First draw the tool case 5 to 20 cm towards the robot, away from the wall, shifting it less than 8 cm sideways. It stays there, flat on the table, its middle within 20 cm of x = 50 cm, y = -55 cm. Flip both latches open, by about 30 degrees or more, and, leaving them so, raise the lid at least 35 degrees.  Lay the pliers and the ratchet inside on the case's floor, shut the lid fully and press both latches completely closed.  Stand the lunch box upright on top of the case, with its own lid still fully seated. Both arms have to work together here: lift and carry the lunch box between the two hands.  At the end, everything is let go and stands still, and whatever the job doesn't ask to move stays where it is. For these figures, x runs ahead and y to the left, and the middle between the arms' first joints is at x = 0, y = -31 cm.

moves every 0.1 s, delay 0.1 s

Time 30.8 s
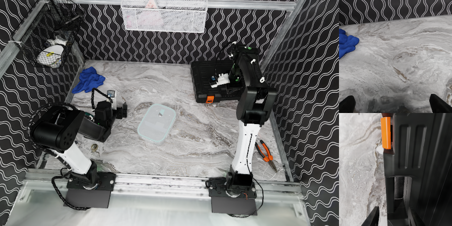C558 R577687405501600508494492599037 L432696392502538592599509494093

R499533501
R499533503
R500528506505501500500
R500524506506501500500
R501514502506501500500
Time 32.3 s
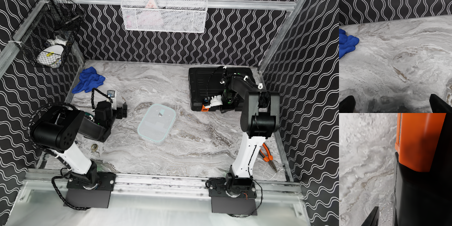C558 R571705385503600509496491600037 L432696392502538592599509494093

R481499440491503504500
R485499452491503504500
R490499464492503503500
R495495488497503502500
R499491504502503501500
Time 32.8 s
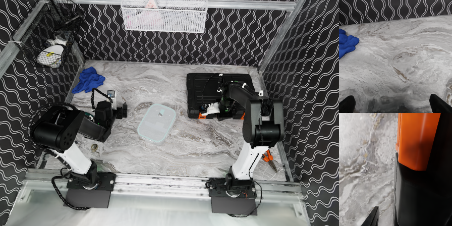C558 R566705374502600507498493600037 L432696392502538592599509494093

R499478503502502501500
R498465502502502501500
R495468488502502501495
R492475473501502501495
R485483464
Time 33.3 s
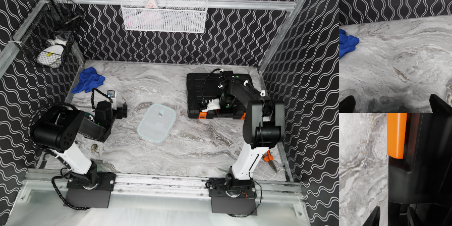C558 R564697374502600508497492600032 L432696392502538592599509494093

R480490464499503501500
R474495475499503501500
R474497484499504501500
R477497490500505500500
R482497493500506500500
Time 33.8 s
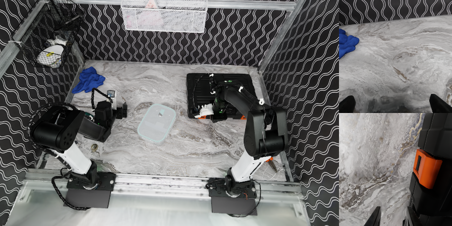C558 R553696365502600506495494600032 L432696392502538592599509494093

R486497495501506500500
R489497498501505501500
R491497500501505501500
R492497500501504501500
R491497500501504500500
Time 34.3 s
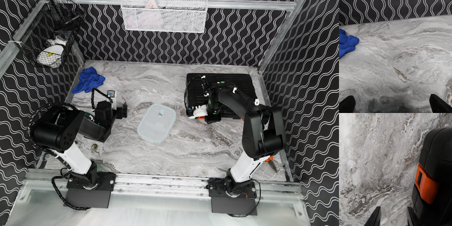C558 R549696364502600506497494600032 L432696392502538592599509494093

R491498500501503500500
R491498500501503500500
R495498501501503501500
R498497501501503501500
R500497501501503501500
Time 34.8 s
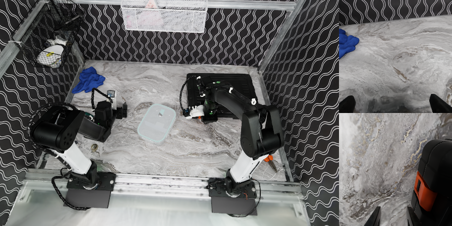C558 R545696364502600506497495600032 L432696392502538592599509494093

R500497501501503501500
R500498501501503501500
R500498501501503501500
R500498501
R500498501
R500498501
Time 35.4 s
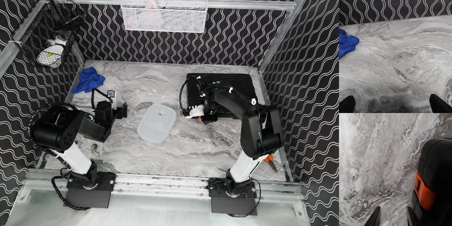C558 R545696364502600505499495600032 L432696392502538592599509494093

R500498501
R500498501
R500498501
R500498501
R500498501
R499498501
R499498501
R499498501
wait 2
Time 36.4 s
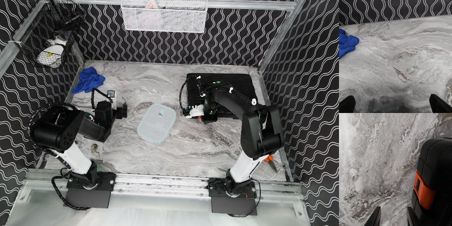C558 R545695364502600506500494600032 L432696392502538592599509494093

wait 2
R498501510
R496502520
R495505527
R497512527497500499500
R501517515495500498500
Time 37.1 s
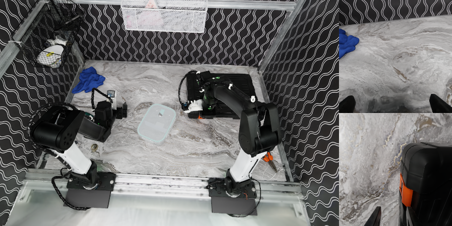C558 R543693372500600510500490600032 L432696392502538592599509494093

R502517506496499498500
R503520497496499498500
R503524494496499498500
R504527485496499498500
R504529476495499498500
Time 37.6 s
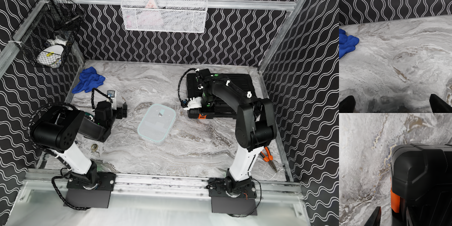C558 R543694375500599512501488599032 L432696392502538592599509494093

R505531469494499497500
R506533463491500496500
R507533462488499495500
R507533457484500495500
R507534454482500495500
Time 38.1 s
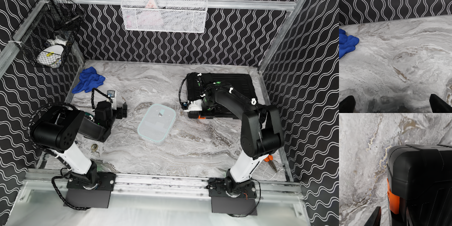C558 R543695375498597523501477597032 L432696392502538592599509494093

R508534451481500494500
R508534451480499494500
R508535450479499494500
R509535449479500494500
R508530456482500495500
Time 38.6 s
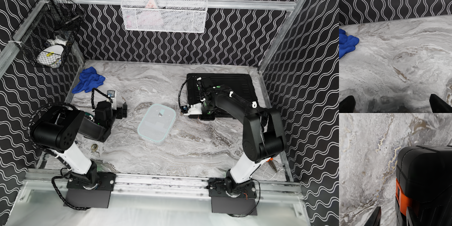C558 R543698368499598519500481598032 L432696392502538592599509494093

R504517473490501497500
R502512482494501498500
R501510485495500498500
R501508488496500498500
R501506490496500499500
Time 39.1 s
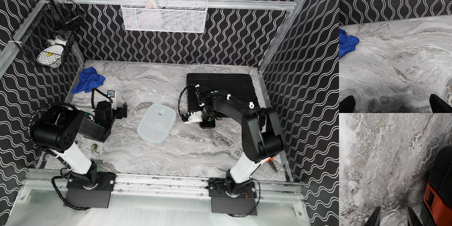C558 R544703361501600509500491600032 L432696392502538592599509494093

R502506490496500499500
R502506490496500499500
R502506491497500498500
R501504494
R501502497
hold
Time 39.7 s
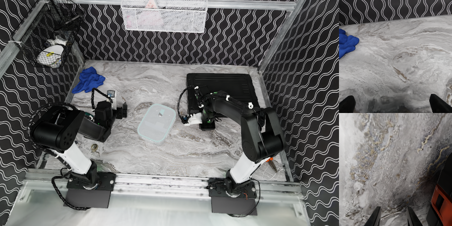C558 R544704359501600507499493600032 L432696392502538592599509494093

hold
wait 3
R501488501
R501475502
R500472513
R498473525
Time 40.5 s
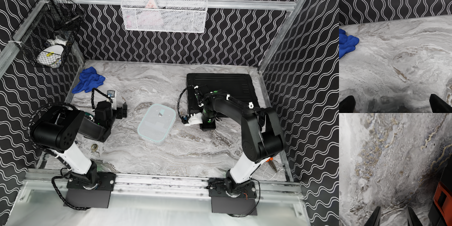C558 R544700359503600505499495600032 L432696392502538592599509494093

R499484533
R501497537
R502505532
R502506526
R501505515
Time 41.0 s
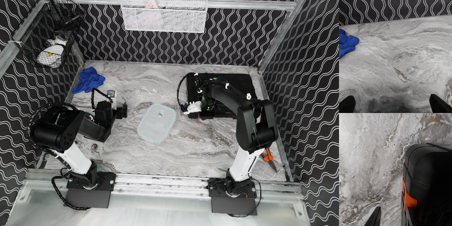C558 R543697371502600506501493600032 L432696392502538592599509494093

R501506508
R501510503
R501513499
R501514493
R502514486
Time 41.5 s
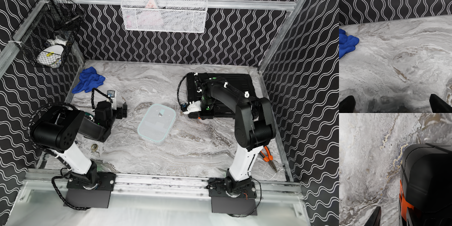C558 R543698372502600507500493600032 L432696392502538592599509494093

R503516480
R504517474496499499500
R504517475494500498500
R504518475492500498500
R503518476492500498500
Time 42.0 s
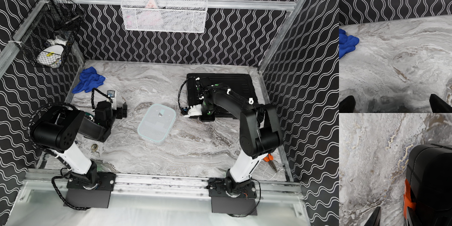C558 R543699368501599513500487599032 L432696392502538592599509494093

R503517477493500498500
R503516481494500499500
R503512487496501499500
R501507492
R499503495
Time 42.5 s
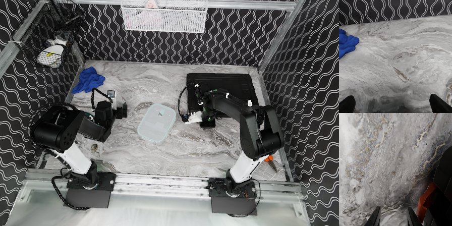C558 R545704360503600505500495600032 L432696392502538592599509494093

R498501495
R497498499503500502500
R496496502503500502500
R496495505503500502500
R496496505503499502500
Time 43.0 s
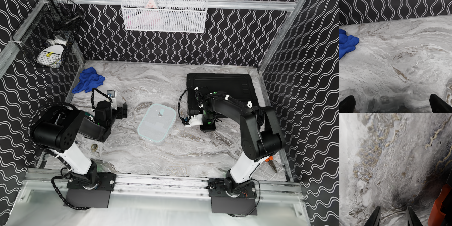C558 R545705357503600503500497600032 L432696392502538592599509494093

R496496505503499502500
R496496505503499502500
R496496504503499502500
R497497503
R497498502
hold
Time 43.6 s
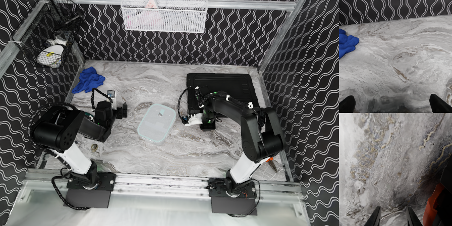C558 R544704359502600507500493600032 L432696392502538592599509494093

hold
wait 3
R510491503 L508483499503505504500
R520481506 L516465499506509508500
R528476508 L522453499508512511500
R533475509 L525451499508513513500
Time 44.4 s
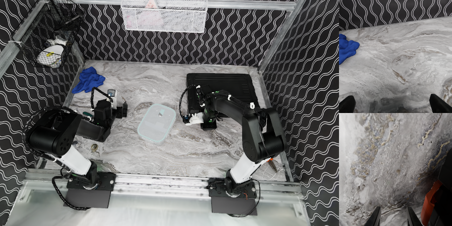C558 R546702359501600507500493600032 L434690391504535594599513491093

R527482504 L520466500505511512500
R531490501497498499500 L524474499504512513500
R536494501497498499500 L529477498504513514500
R543495503 L537478498507516515500
R545495505 L538477499509516515500
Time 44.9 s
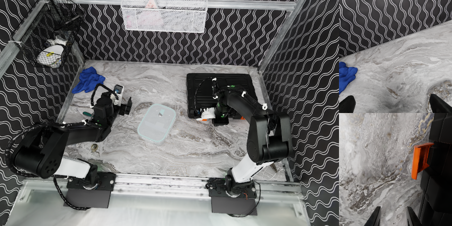C558 R559697362501600506502494600032 L443678390514528595594528478093

R544495505500497500500 L540483499511516515495
R544494506500496500500 L542484500512516515495
R543496505500496500500 L545485501513516514500
R543496505499496500500 L546485502514516514500
R543499504498496500500 L546484502515516513500
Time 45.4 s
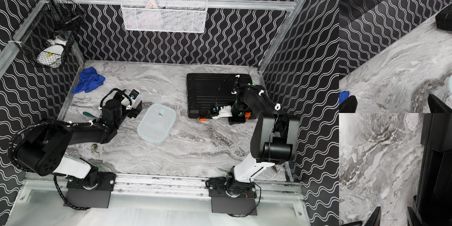C558 R579695364502600508503492600032 L461677387531524592578549461089

R543502504497496500500 L546483502516516512500
R540504505496496500500 L547483501516516512500
R538504507496496500500 L548483501516516512500
R528504513497496501500 L548483500515516512500
R520505517497497501500 L548485500515516512500
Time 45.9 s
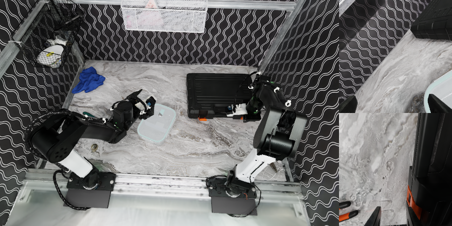C558 R595695368503600509502491600032 L478677385546519587559567454089

R512506518496498501500 L547487499514516512495
R510507518496499501500 L548490498514517512495
R507509509496500501500 L548491497513517512500
R506512505 L548491496513517513500
R506516503 L549492496513517513500
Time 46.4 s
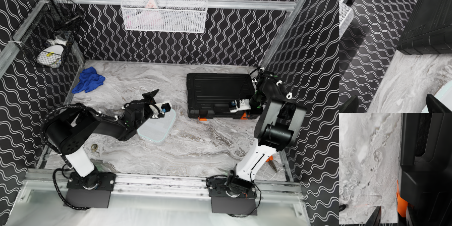C558 R598695372501600505500495600032 L494676383559516579540580455084

R506519501 L548495495512517514500
R507521494 L548500495511517515500
R507519488 L547504494510517516500
R507514490 L533505495506513512500
R507515484 L530506495505512511500
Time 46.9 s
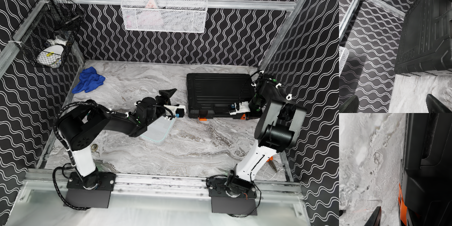C558 R598698371501600509499491600032 L511673382571514569519591462084

R507516479495501500500 L528506495505511510500
R507517476494501500500 L530506496505511510500
R506517476492501500500 L524506495504509508500
R506518471491501500500 L515505496502506505500
R506518467490502500500 L508505497500504503500
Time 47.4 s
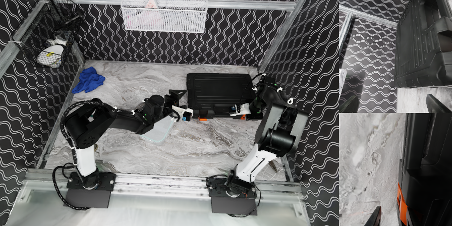C558 R598699371500599515498485599032 L520674380576517562505594467084

R506519465489502500500 L506504498500503502500
R506519468488502500500 L506503499500503501500
R505518471488502500500 L506502499
R505518471489502500500 L506502499
R505519469489502500500 L505501499
